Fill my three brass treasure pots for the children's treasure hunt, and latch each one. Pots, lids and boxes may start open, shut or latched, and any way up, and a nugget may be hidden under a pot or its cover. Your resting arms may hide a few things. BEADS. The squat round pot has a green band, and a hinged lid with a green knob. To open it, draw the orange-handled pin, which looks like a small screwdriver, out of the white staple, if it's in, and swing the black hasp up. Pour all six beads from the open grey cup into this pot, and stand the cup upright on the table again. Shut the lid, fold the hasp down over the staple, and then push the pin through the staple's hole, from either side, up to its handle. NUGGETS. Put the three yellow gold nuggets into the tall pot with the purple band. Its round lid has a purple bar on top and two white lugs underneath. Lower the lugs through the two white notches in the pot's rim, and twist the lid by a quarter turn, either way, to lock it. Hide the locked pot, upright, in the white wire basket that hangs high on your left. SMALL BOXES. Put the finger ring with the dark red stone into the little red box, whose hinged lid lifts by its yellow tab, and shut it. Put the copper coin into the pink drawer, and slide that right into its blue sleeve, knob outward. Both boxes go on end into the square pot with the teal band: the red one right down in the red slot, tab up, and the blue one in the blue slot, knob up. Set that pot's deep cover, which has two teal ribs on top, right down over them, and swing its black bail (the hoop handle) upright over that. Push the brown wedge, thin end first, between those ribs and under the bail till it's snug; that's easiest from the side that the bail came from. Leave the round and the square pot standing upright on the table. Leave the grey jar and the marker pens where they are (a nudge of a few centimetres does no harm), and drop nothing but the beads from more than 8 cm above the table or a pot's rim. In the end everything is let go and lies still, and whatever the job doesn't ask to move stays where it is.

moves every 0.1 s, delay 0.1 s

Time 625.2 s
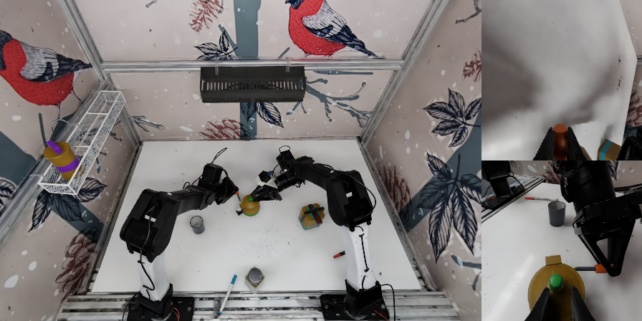C549 R513696372413539469466500594017 L496706387553568550567430525012

R500501499499500500495
hold
hold
hold
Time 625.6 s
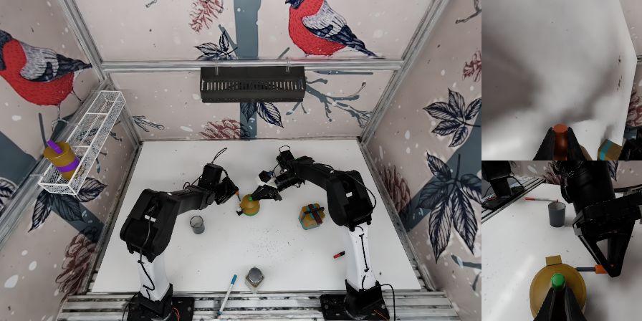C549 R513696372413538469466500594008 L496706387553568550567430525012

hold
hold
hold
hold
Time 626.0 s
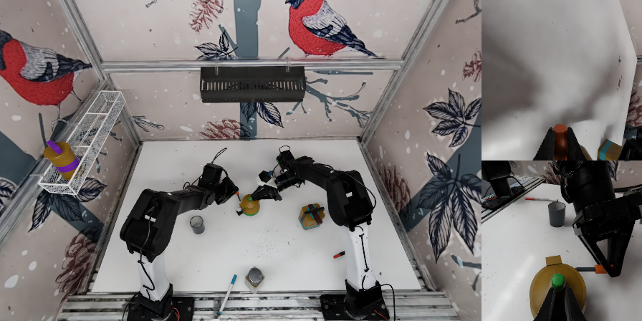C549 R513696372413538469466500594008 L496706387553568550567430525012

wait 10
R501501500500500500526 L495499500500495499500
R501501500500500500526 L489499499501489499500
R497501499500500499514 L485499496501486499500
R494502499501500498500 L484496495501485499500
